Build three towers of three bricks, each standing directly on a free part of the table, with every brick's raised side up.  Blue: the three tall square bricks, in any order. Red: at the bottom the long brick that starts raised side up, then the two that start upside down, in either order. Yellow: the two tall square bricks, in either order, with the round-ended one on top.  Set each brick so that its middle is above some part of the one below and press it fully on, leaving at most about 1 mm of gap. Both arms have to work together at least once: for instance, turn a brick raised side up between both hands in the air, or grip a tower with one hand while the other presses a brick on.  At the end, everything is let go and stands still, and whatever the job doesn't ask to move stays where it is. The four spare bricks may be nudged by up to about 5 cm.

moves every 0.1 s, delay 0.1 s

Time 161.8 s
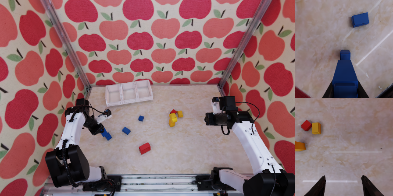C550 R586679354500588548600501498059 L426691346519596518568500427031

L504501501500501497490
L504501501500501497490
L504501500499501497490
L503501500499501497490
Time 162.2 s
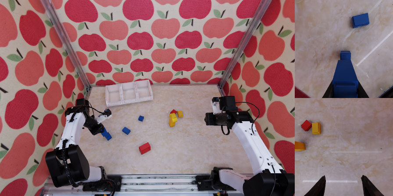C550 R586679354500588548600501498059 L427691347520596519568500427031

L502501500
hold
hold
hold
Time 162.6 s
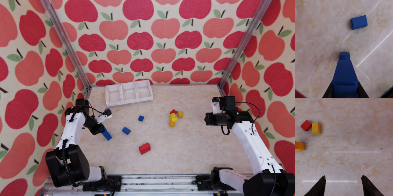C550 R586679354500588548600501498059 L427691347522596519567499426031

hold
hold
hold
hold
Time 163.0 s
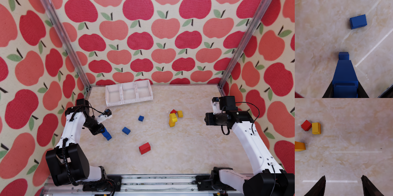C550 R586679354500588548600501498059 L427691346523596517567497426031

hold
L500499501
L500499501
L501502502
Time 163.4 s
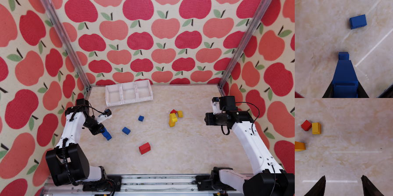C550 R586679354500588548600501498059 L427691347523596517567497426031

L502504502
L503509504
L504512505
L504515504
L505516502500500501490
L504513502
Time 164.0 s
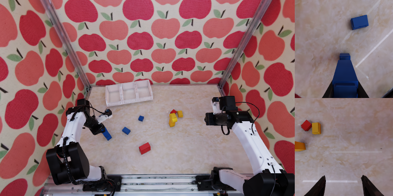C550 R586679354500588548600501498059 L428693348523596518567498426031

L502510502
L501508501
L501508500
L501508499
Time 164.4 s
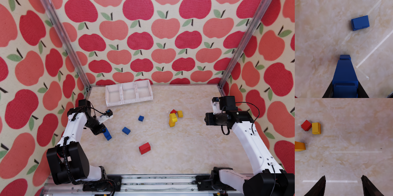C550 R586679354500588548600501498059 L428694348522596518567499426031

L501507499
L501506498
L500503499
L499502500
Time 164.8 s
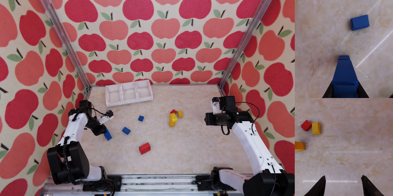C550 R586679354500588548600501498059 L429696348522596518567498426031

hold
hold
hold
L501502499
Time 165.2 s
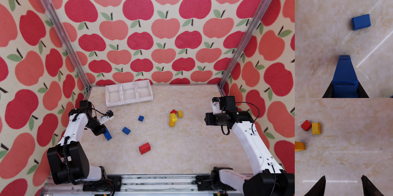C550 R586679354500588548600501498059 L428696348522596518567499426031

L501504499
L501504500
L500503501
L500502501
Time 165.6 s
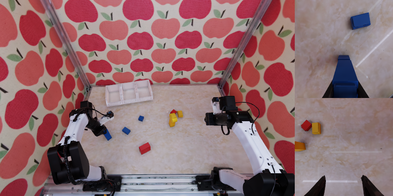C550 R586679354500588548600501498059 L429697348522596517567498426031

L500503501
L500504500501503501490
L500504500502505501490
L499507496498500501490
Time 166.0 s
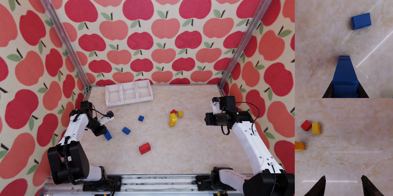C550 R586679354500588548600501498059 L429698348521596518567499426031

L499509493495495500490
L498508492494492500490
L497509491494497501490
L497510488494503502490
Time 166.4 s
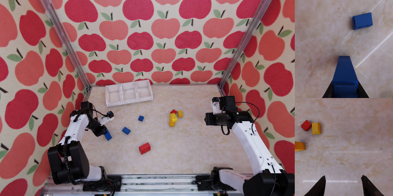C550 R586679354500588548600501498059 L428699348521596518569498428031

L497512486493508503490
L497512486493508503490
L497512486492502502490
L497512486491495501490
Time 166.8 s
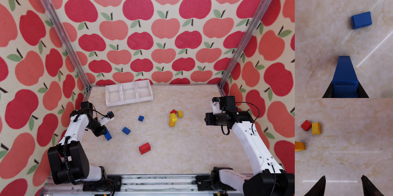C550 R586679354500588548600501498059 L428699348521596518567499425031

L498513486491496501490
L498514485491498501490
L498514485491500501490
L498514485491500501490
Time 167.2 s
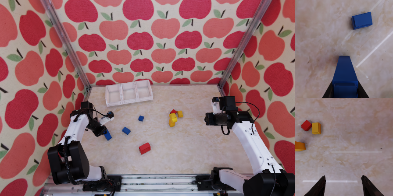C550 R586679354500588548600501498059 L428699348521596518568499426031

L498514485491500501490
L498514485491500501490
L498514485491500501490
L498514485491500501490
L498514485491500501490
L498514485491500501490
L498510489493500501490
L499506492496500500490
L499502496498500500490
L499498499500500500490
L499498499500500500526
L499498499500500500526
L499499499500500500517
L499498499
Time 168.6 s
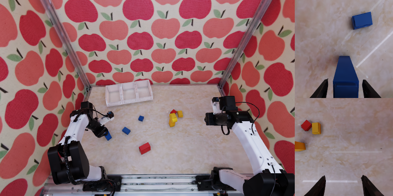C550 R586679354500588548600501498059 L428699348521596518568499426055

L499498499
hold
hold
hold
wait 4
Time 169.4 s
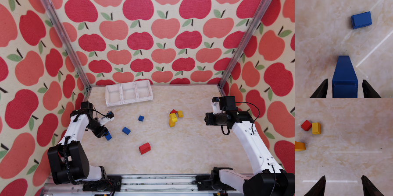C550 R586679354500588548600501498059 L429699347521596517568498426055

L500498501
L500498501
L500494501
L500490501
L499476502
L499465502
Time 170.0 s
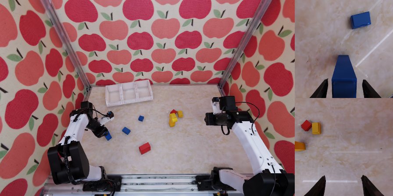C550 R586679354500588548600501498059 L428696348521596517568498426055

L500457500
L501455496
L502462492
L502469491497500499500
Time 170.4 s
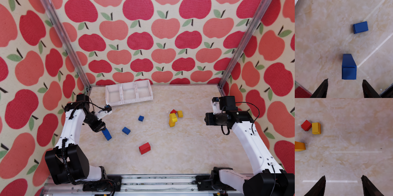C550 R586679354500588548600501498059 L428683350520596521568502426055

L502481491496500499500
L502489492496500499500
L501496495496500499500
L501500497497500499500
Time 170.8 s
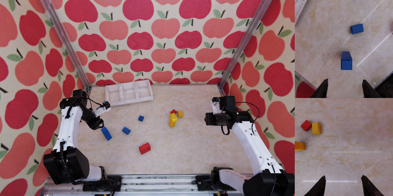C550 R586679354500588548600501498059 L428675348520596520568501426055

hold
L500502500
L500502501
L500502502
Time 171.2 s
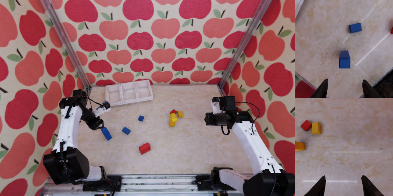C550 R586679354500588548600501498059 L428675348521596519568500426055

L499502502
L499502502
hold
hold
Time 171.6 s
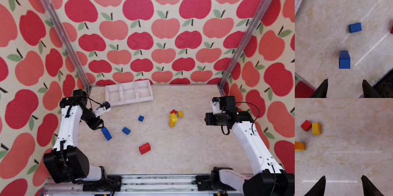C550 R586679354500588548600501498059 L428676348521596518568499426055

hold
hold
hold
hold
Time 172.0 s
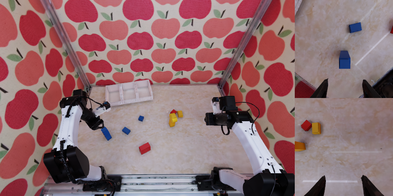C550 R586679354500588548600501498059 L428676348521596518568499426055

hold
hold
hold
hold
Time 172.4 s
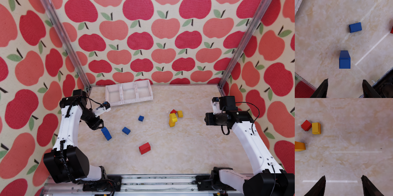C550 R586679354500588548600501498059 L428676348521596518568499426055

hold
hold
hold
hold
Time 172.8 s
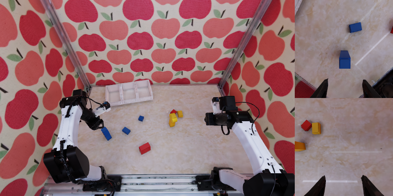C550 R586679354500588548600501498059 L428676348521596518568499426055

done
